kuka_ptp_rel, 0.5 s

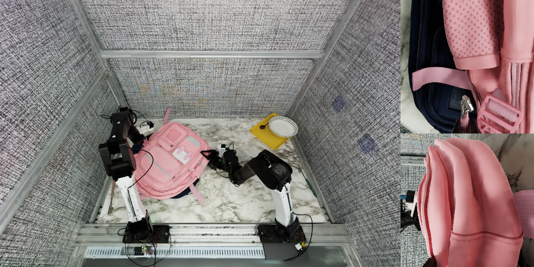R joints 36 124 49 62 -17 83, 383 42 67, 57 79 -22, -7 -22 -97, 56. L joints 17 128 115 -68 8 62, 457 410 99, 17 -10 -98, -72 -69 -6, 5. Camera -127 65 886, 64 0 -77, 0 -100 0

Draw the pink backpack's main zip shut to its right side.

R: PTP_REL {A1 0.49, A2 0.44, A3 -0.07, A4 1.03, A5 -0.10, A6 -0.27}
R: GRIP(15.1)
L: PTP_REL {A1 7.41, A2 -7.20, A3 -12.29, A4 0.23, A5 2.30, A6 4.69}
L: GRIP(0.0)
